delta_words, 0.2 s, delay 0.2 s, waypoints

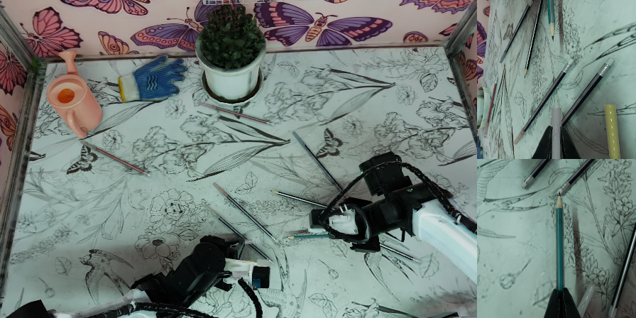R 192 833 210, -47 88 -2, -1 2 100, 6. L -8 845 191, 55 60 58, 2 69 -73, 8. Camera 893, -1 91 42, 100 1 0

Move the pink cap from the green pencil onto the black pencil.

R left 15 up 6 away 2 tipaway 2 cw 5 tipleft 7 close 6 L right 22 up 21 near 2 tipaway 1 cw 4 tipright 5 close 8
